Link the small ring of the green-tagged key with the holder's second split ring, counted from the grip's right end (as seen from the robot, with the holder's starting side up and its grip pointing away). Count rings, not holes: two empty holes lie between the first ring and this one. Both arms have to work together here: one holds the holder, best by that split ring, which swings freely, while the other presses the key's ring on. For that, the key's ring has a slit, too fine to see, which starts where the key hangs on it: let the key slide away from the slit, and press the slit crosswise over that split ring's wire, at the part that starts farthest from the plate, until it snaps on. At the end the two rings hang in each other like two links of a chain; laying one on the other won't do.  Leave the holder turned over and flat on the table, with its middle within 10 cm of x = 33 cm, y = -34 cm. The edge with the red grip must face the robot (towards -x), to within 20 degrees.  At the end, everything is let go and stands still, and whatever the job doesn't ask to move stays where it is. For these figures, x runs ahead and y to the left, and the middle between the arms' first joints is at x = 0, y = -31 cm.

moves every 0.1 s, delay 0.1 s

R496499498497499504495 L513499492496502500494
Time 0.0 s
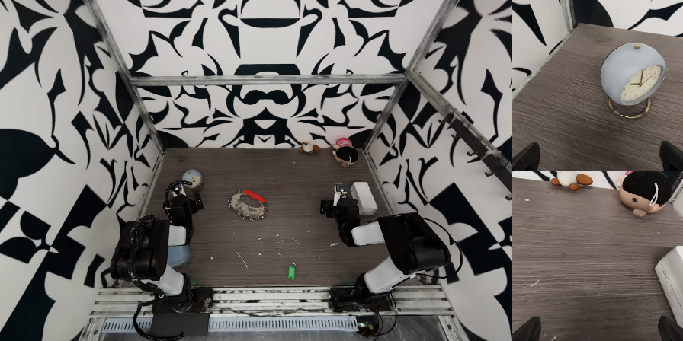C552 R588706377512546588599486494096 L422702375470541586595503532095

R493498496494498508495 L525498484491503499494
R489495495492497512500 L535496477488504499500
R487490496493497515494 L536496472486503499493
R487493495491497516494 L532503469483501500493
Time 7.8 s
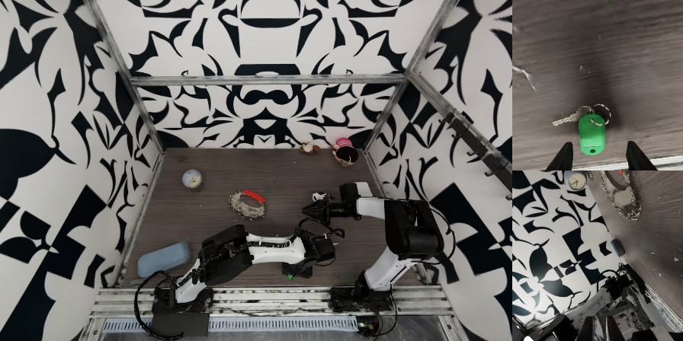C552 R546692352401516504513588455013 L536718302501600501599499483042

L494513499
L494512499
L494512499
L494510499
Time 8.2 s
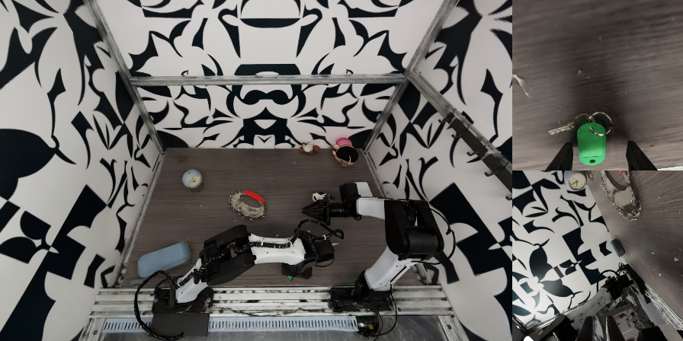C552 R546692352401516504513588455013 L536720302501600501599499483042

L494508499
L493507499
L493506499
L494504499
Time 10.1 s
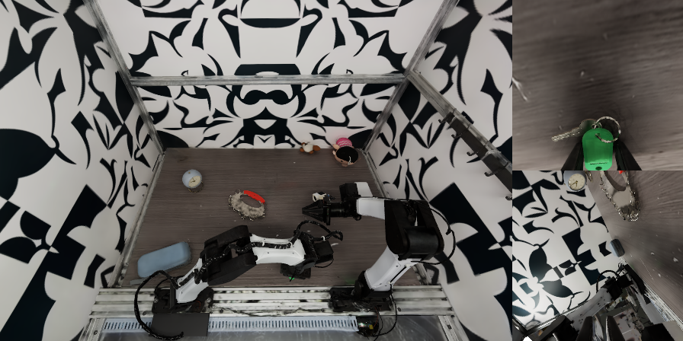C552 R546692352402517504513588455013 L535722302500600501598500482023

L496495500
L496496500
L497495500
L497496500500500501489
L498496500500500501489
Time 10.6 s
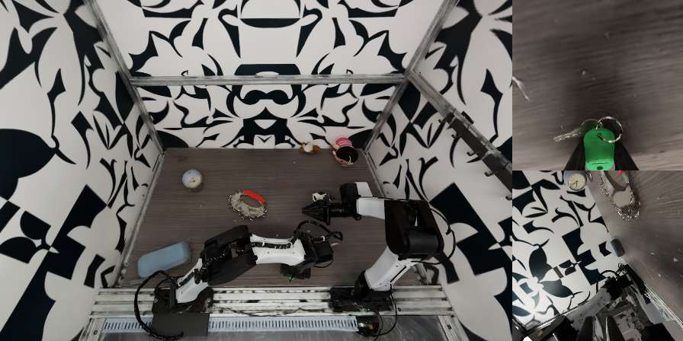C552 R546692352402517504513588455013 L535722302500600501598501482021

L498496500500500500489
L499496500
L500496501
L500496501
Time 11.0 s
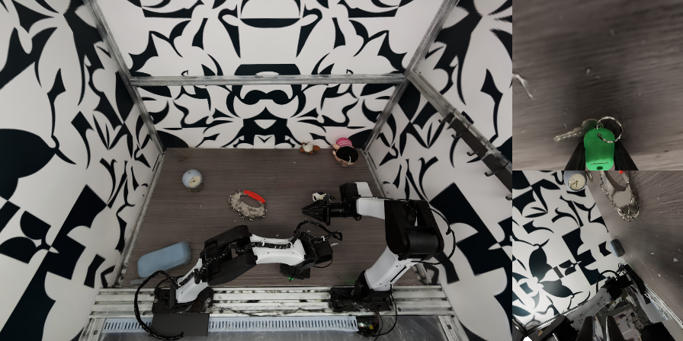C552 R546692352402517504513588455013 L534722302498600500598502482021

L501496501
L502496500
L503497500
L503498501
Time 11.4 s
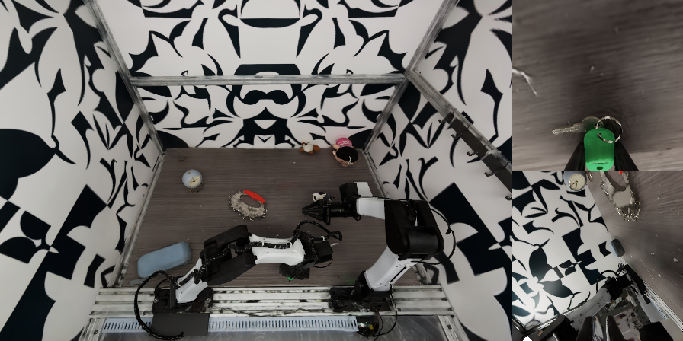C552 R546692352402517504513588455013 L534721302498600500598502481021

L502495501
L501491501
L498487506
L496484511500501500490
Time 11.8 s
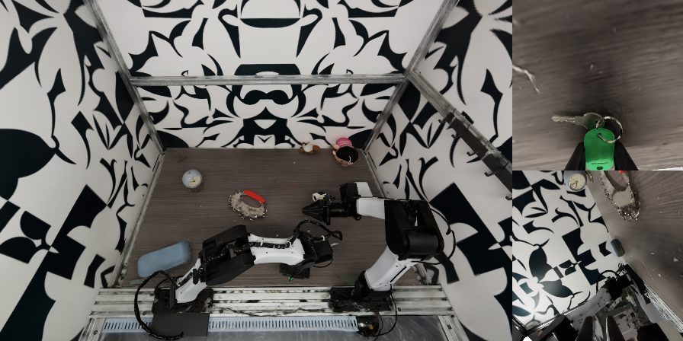C552 R546692352402517504513588455013 L534720302499600500598501481021

L492483520500502500490
L488483528500503500490
L486483533500504499490
L485483534500505499490
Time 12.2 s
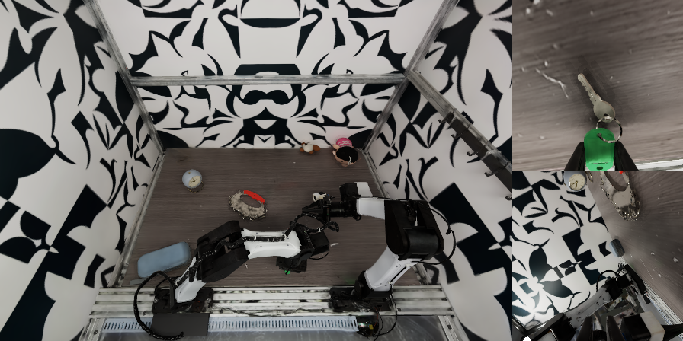C552 R546692352402517504513588455013 L530716307498600500598502480021

L484484533500506499490
L483485533500506500490
R487504497 L483485533500506500490
R475509495 L483484533500506500490
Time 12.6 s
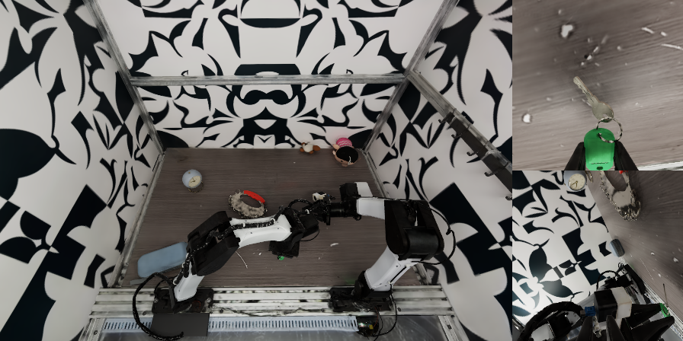C552 R545692352402517504513588455013 L524711318499600500597501477021

R465513492501500500500 L485483534501507499490
R463513497 L485482534501507499490
R466510504504504500500 L486483533501507499490
R471510507503505501500 L488485529501506499490
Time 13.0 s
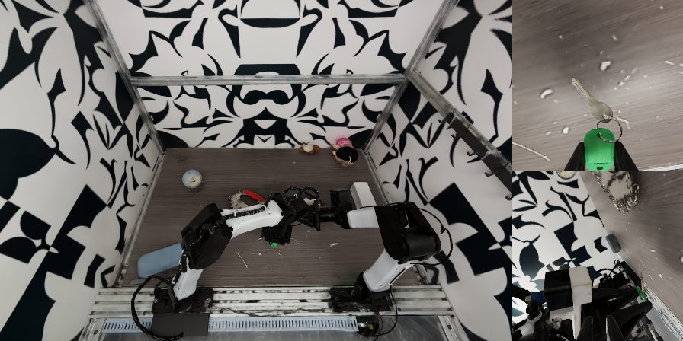C552 R534695347402517500516588455013 L518707328498600499596501473021

R477510506502506501500 L490487525501505499490
R487507507502506500500 L495491516501504499490
R490506505502505500500 L497491514501504499490
R491507503501504500500 L498492513501503499490
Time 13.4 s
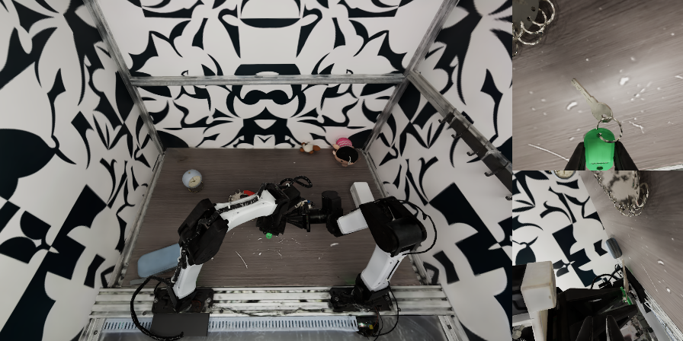C552 R526697347401517502515589457013 L514704335498600499595501470021

R490511500500503500500 L498491514
R491513499 L498492515
R493512499499503499500 L498494513501502499490
R493511500500503499500 L499494513
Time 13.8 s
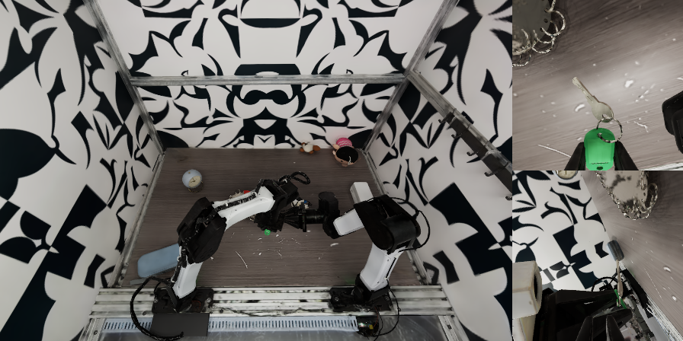C552 R523698347401516502514589457013 L513703337499600499595501468021

R493511499 L499495512
R494512499 L499496512
R498511500 L500497510
R500509501 L502498508
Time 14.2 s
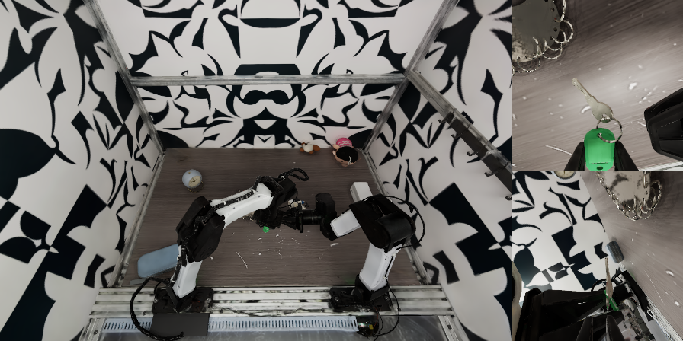C552 R520699347401517503514589457013 L512701339499600499594501467021

R502509501 L503499506
R502509500 L504499506
R502509500 L503500506
R502509500 L503500506
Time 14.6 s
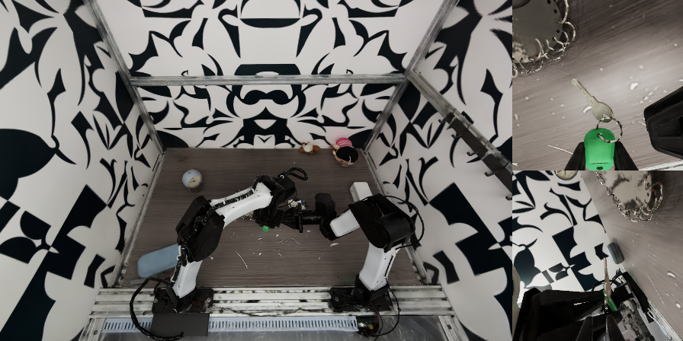C552 R520699347401517503514590458013 L511701340499600499594501466021

R502508499 L503501505
R501505499 L501502504
L501504502
L500505501
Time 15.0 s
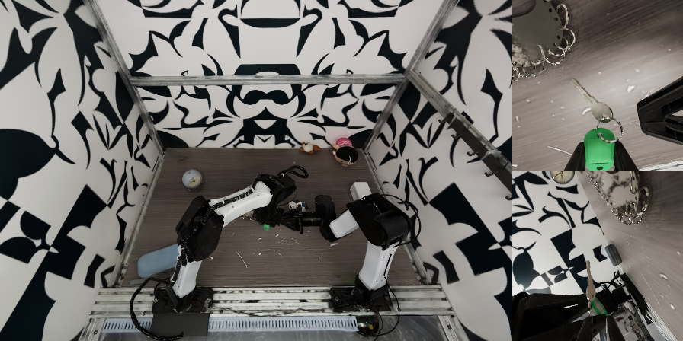C552 R520701347402517505514589457013 L512700341500600500594500466021

L500505501
L500504500
L500503501
hold
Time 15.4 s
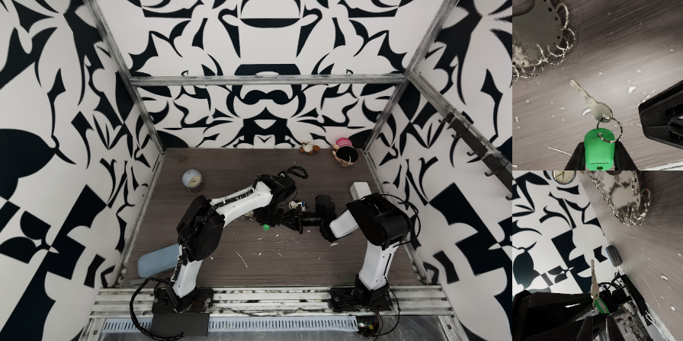C552 R520701347402517505513589457013 L512700341500600500594500466021

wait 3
R498500500
R495499500498499500500
R493498501
R492497502498499500500
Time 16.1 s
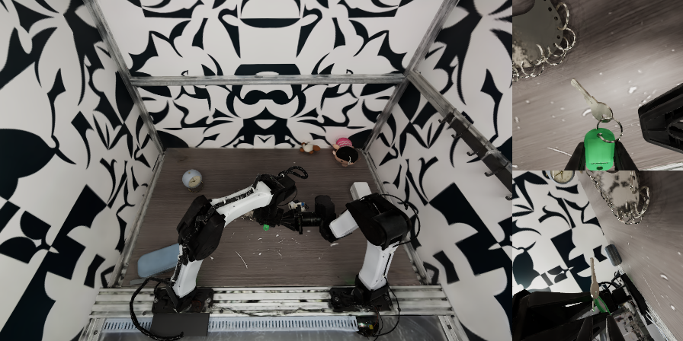C552 R520701346402517504514589456013 L512701341499600499594500467021

R494496504
R496497506
R497498505
R498498505
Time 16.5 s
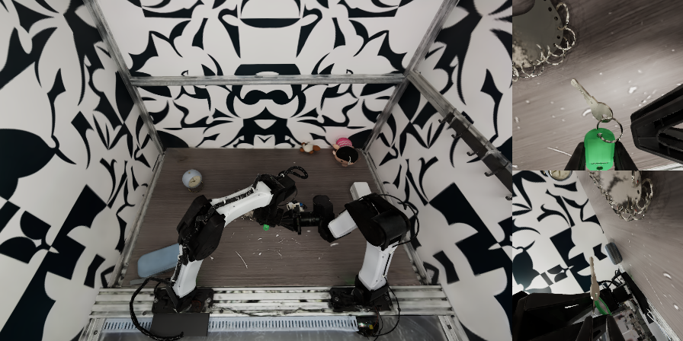C552 R519701346402517503514588455013 L512701341499600499594500467021

R498498505
R498498505
R498498504
R499499502
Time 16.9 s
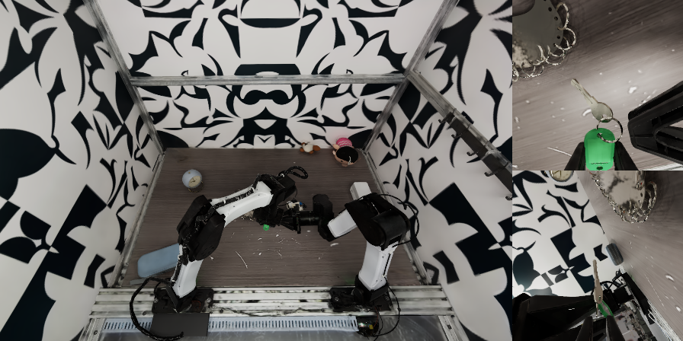C552 R518700347402517503514588456013 L512701341499600499594500467021

hold
R498500500
R496500500
R495499501500500501500
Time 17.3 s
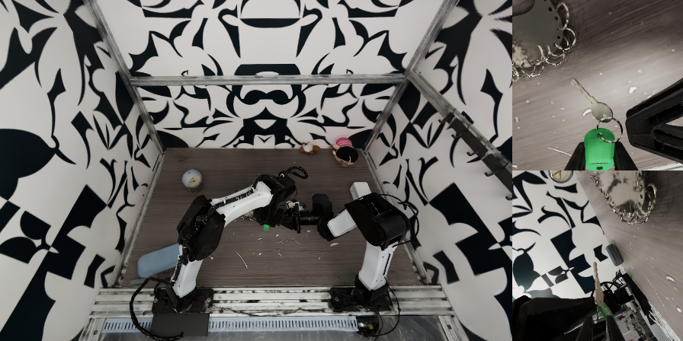C552 R518700347402518503514588455013 L512701341499600499594500467021

R495500501
R495498502
R494497502
R496495502503501502500
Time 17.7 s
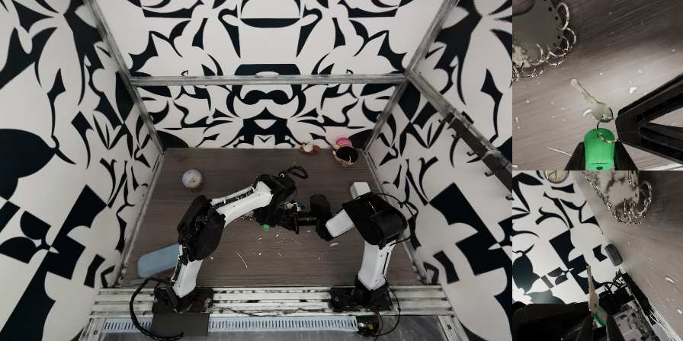C552 R516702347402518503515587453013 L512701341499600500594501467021

R498496502503501502500
R499495503503501502500
R500496502
R500496501
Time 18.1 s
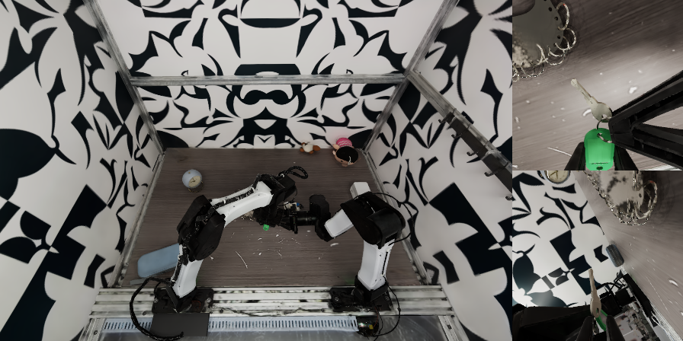C552 R515701347402518503514587453013 L512701341499600500594501467021

R500496501
R500497501
hold
hold
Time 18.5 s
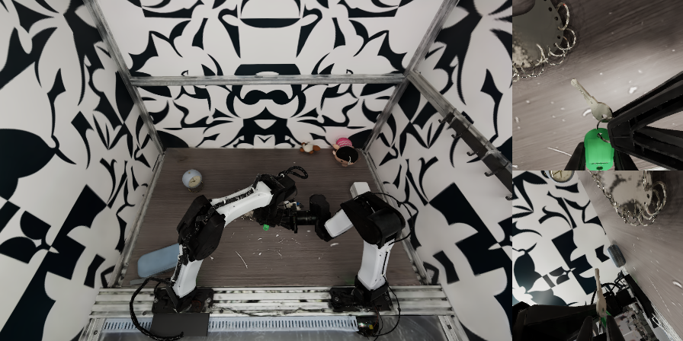C552 R515700348401516504513588455013 L512701341499600500594501467021

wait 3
R501501499
R502501498
R503502498
R504502497
R503501497499500499495
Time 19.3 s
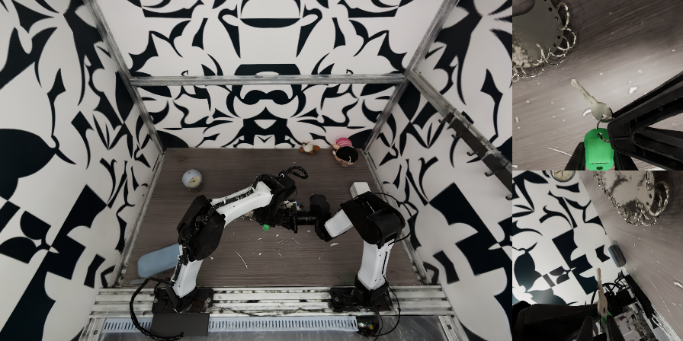C552 R515700347401516504513588455013 L512701341499600500594501467021

R502501497500500499495
R501500498
R502500498
R502500498
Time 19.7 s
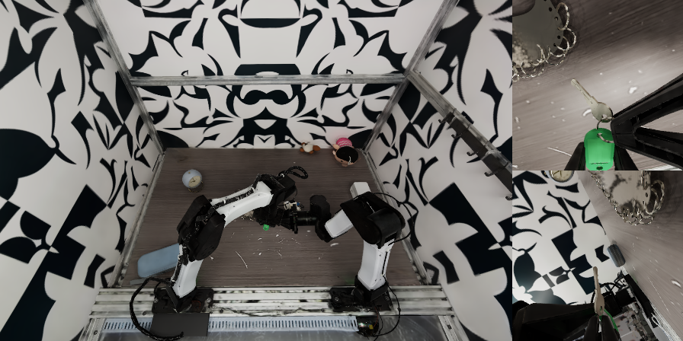C552 R515701347401517504513588455005 L512701341499600500594501467021

R502499499
R501499498500500500496
R501499498
R501500498
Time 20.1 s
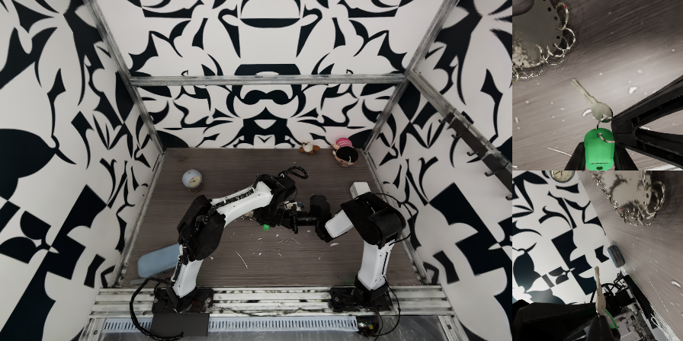C552 R516701347402517504513589455001 L512701341499600499594500466021

R500500498
R500500498
R500500498
R500500498
R500500498
R500500498
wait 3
L500500500501500500516
L500500500501500500516
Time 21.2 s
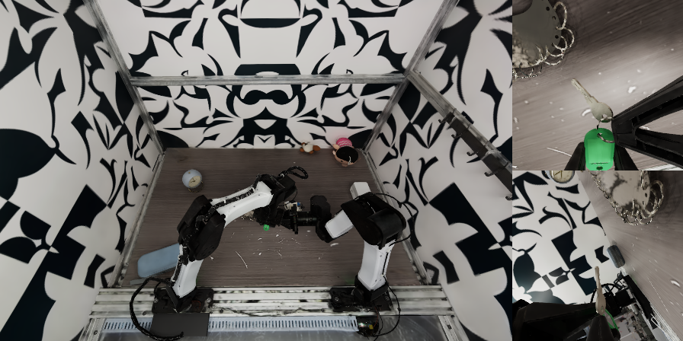C552 R516701347402517505513588455001 L512701341499600499594500466022

L500500500500500500512
R499497504 L500500498
R499497505 L501500497
R498497505 L501500497
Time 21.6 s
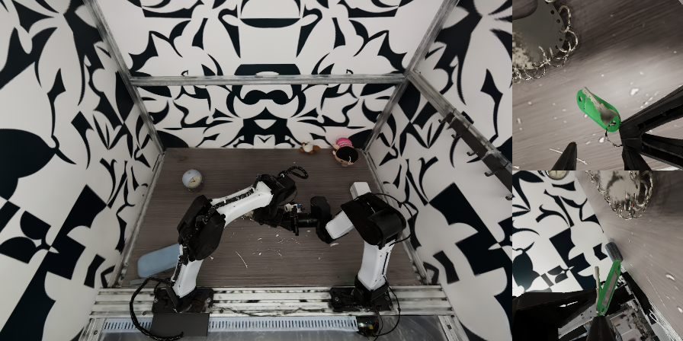C552 R516701345402517503514587453001 L512701342499600500594502466035

R498497505 L498490500501501500500
R499497505 L496481503503503501500
R514495505503501500500 L494480509507505502494
R529494505504500499500 L491481513510507504494
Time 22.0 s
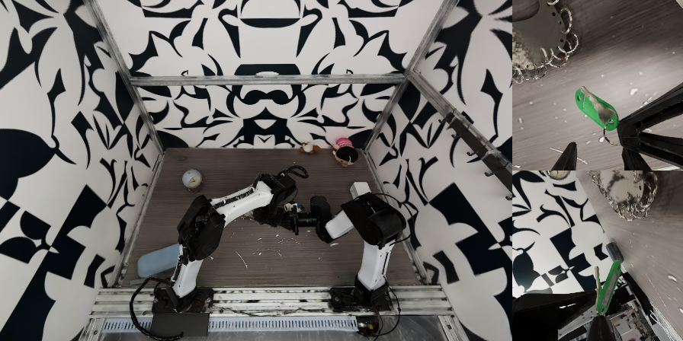C552 R516701346401517503514588454001 L512700342499600502594502466034

R535494503504500499500 L489486512510508505500
R538495501508498497500 L491491515514511506494
R536501498510495494500 L492494518517513507494
R535503502513495492500 L495500519521515508493
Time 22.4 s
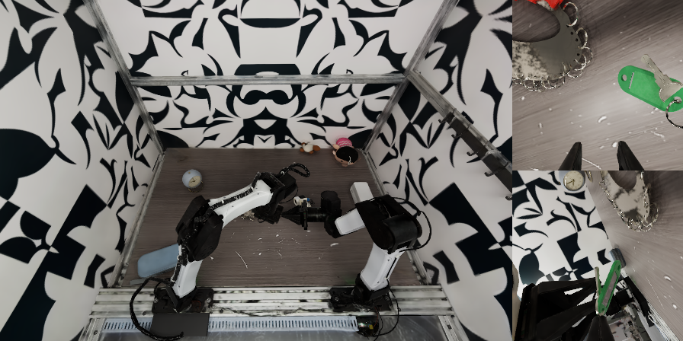C552 R527697351402517508513591460001 L509698346494599511591510460026

R533502508517494491500 L499503519523516509495
R529503508519494491500 L506505517524517509493
R527505506520493490500 L512504516525518508500
R527505505520493490500 L513503518526517507494
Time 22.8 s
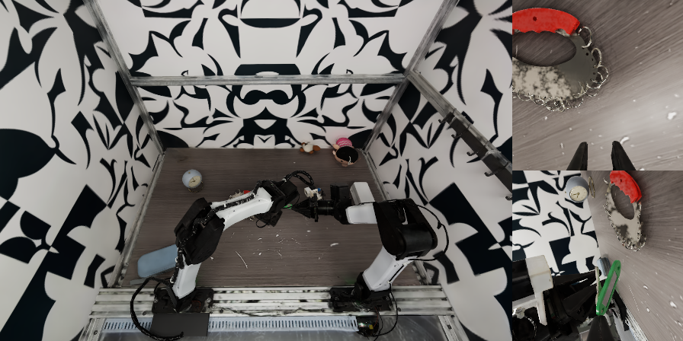C552 R537696358404524511521595479001 L508702350487595529583526451017

R527503506521493490500 L513502519526516507500
R527503508521494490500 L513502521524514505500
R527506508520495490500 L513502522523512504500
R525509507518495490500 L510504522518509503500
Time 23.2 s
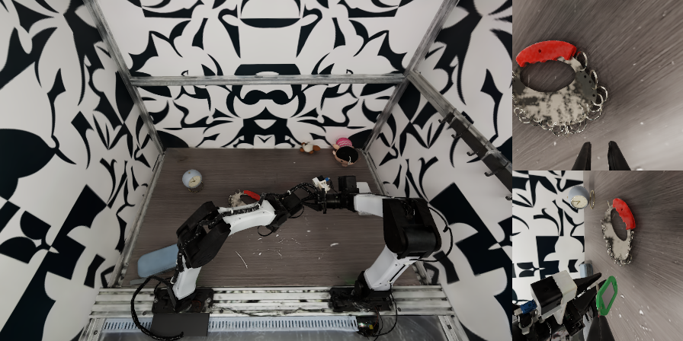C552 R546693365406530515531595505001 L510707353485586548572543445012

R522511506515496491500 L507505520514507502500
R519511504512496492500 L506507518510505501500
R512511500506497494500 L503508513507503501500
R510510500504498495500 L502507507504502502500
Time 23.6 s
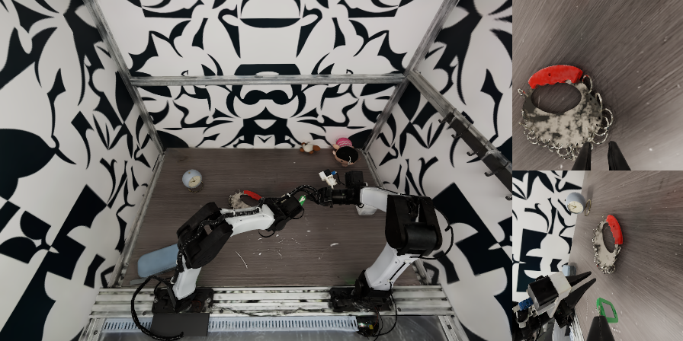C552 R553692370408534519538589524001 L512708357489580558568549446012

R509510500503498496500 L500506505503501502500
R510509501503499496500 L499506504503501503500
R510509502502499497500 L499506504503501503500
R509509501502499497500 L498506503502501503500
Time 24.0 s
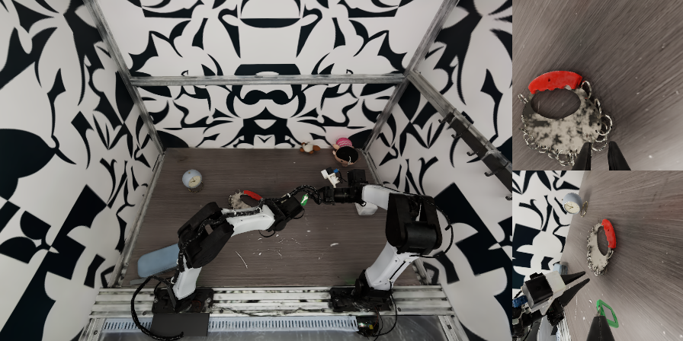C552 R555692371409536521541585532001 L513708358490579560568550446012

R508509501502499497500 L498505502
R508508501501499497500 L498503501
R506508499
R504509498
